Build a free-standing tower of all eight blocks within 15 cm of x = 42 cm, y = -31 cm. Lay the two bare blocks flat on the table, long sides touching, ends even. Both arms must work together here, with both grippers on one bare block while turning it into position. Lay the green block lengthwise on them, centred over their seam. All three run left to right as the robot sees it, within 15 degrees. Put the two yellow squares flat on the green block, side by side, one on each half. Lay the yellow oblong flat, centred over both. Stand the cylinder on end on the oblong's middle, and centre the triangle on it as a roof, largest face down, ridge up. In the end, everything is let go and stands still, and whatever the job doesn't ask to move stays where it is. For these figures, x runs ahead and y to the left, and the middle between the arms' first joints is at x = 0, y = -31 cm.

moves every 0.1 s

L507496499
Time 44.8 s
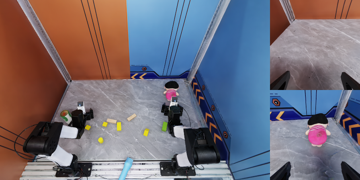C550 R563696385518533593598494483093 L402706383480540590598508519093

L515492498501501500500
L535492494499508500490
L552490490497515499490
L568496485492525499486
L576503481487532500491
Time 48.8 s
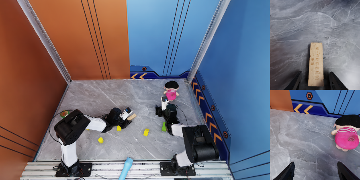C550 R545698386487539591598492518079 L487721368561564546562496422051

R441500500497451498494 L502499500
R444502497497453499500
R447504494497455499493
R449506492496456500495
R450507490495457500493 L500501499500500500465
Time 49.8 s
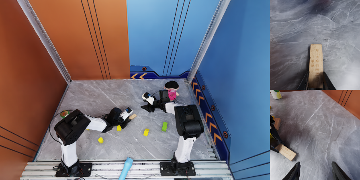C550 R509702390418548531531493595058 L488721368562563546562497422024

R460510472487458503493 L499490500501500500490
R462508468485459503495 L499478502502500499490
R464504466484460503495 L488468508502504499490
R465502466482462503500 L477458514502509499490
R462504473484466503500 L460467520500518499490
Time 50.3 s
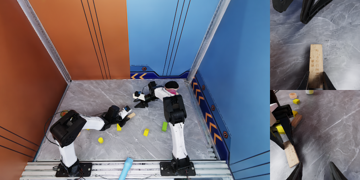C550 R493706391415552487483497599051 L484715371563563545559498420024

R459506478486470503500 L448482521497525500490
R461508485491480503500 L449496512495528500490
R467508489493490504500 L458503502494528499490
R481505487493497502500 L475510497495522498490
R489503491494500502500 L486513497497514498490
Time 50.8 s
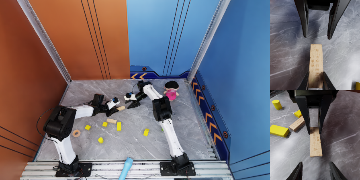C550 R479711392420552470462494592051 L464713384570564532543498410024

R494502493495500502500 L495512495498508498490
R497502492494500501500 L499509497499505498490
R499500491493500501500 L501504497499503498490
R500500491492501500500 L501502498
R500500490492501500500 L501499498
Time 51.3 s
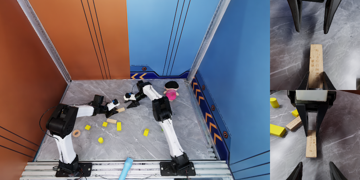C550 R478712393420552472462491592051 L463717383570565529540498408024

R501500490492501500500 L501499497
R501499491492500500500 L501499497
R500496493494500501500 L501499496
R499495495496500501500 L501499496498502498490
R498498498 L500499496498502498490
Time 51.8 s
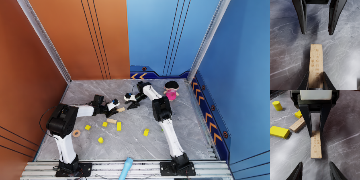C550 R479712390420551469462497593051 L464717383571564530540499408024

R499499499 L500499496
L500500497
L499500498
L498501498
hold
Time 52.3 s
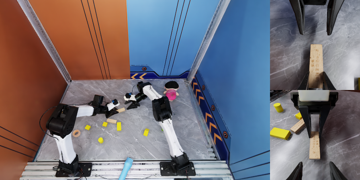C550 R479712390420550468462498593051 L464717382572563528538497408024

hold
hold
hold
hold
hold
R495505497
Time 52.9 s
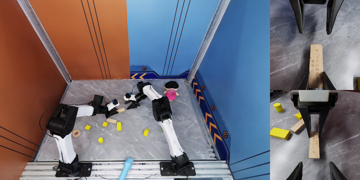C550 R479712390420550469462498593051 L464717382572564527538496408024

R490509494
R485514490
R481514488500500500500
R483506493
R487497499503500502500
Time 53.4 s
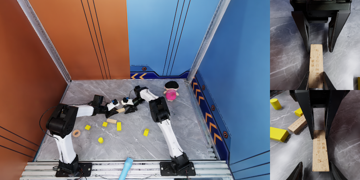C550 R474721385421550466462503592051 L464717382572564527538496408024

R493489504504501502500
R497488504504501502500
R499488504503501502500
R500488502503500502500
R500488501
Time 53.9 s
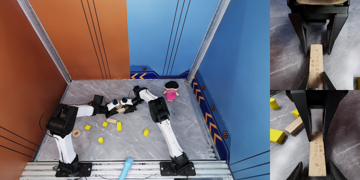C550 R472721386420550467462501593051 L464717382572564527538496408024

R500488501
R500489501502500501465
R500489501502500501465
R500490501502500501482
R500491500502500501492
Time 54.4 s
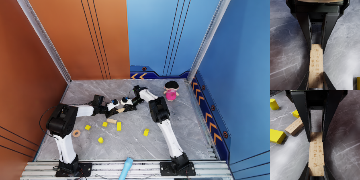C550 R472720386420550467462500593024 L464717382573563527537496407024

R499492501501500501492
R499492501501500501493 L499501502
R499493500501502502490 L498502502500501502490
R499493500501505502490 L498502502500503502490
R499495499501511502490 L498504502500510502490
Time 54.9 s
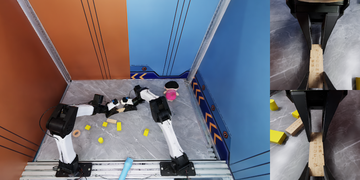C550 R473719386419551470465499594024 L465715382574562526535496406024

R498498499501515502490 L497508503499514502490
R494501505502521502490 L495513500498519502490
R489502512505524503490 L490516497497522503490
R487504511504521504490 L488518497498519503490
R486506509503519504490 L488519497498517504490
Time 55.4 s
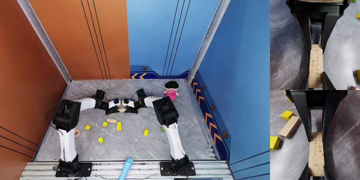C550 R475720385415552493491498600024 L466716383578562505509497400024

R488508503501512503490 L489518498498510503490
R492508498499507502490 L492516501499505503490
R493505499499503501490 L493513500
R494502501 L494511501
R494501501 L495510502
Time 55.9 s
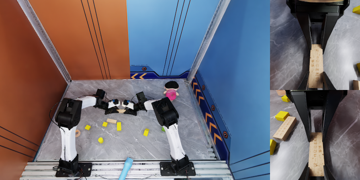C550 R474722384414551498497499600024 L465718383578563500503497400024

R495501501 L495510502
R495502501 L495510502
R494501501 L495510502
R495501501500501501526 L495509501499500502526
R496501500499501501526 L496509500499500502526
R498502500500500501517 L498505498499500501517
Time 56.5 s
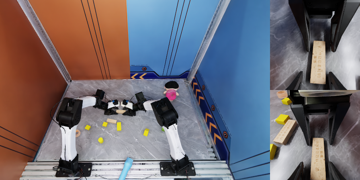C550 R472721383413549498498501600048 L462722385576565501503497400048

R502504503 L503497496
R504505504 L504495496
R504506503 L504495496
R510500502 L498485496500501498500
R515495500 L492475497502501498500
